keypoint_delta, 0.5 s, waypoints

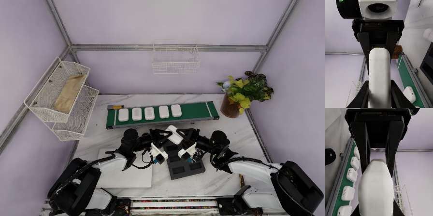R 86 662 392, -89 3 45, -2 -100 2, 27. L 41 662 379, 96 1 29, -1 100 -1, 27. Camera 887, 1 77 64, 100 -1 0

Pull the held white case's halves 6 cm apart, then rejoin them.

R483500483488481472489512471 L500499504497485510497515509
